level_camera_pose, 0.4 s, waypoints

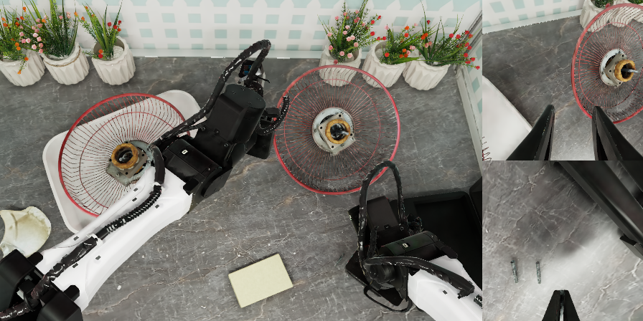R 258 815 158, 12 99 11, 78 -2 -63, 4. L 44 666 405, 36 60 72, 92 -12 -37, 32. Camera 867, 2 90 43, 100 -2 0
R564704289512599511578498437004 L511666351536560572592488463032

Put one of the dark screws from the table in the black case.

R564701290512599512578499437000 L511666351536559572592488463033
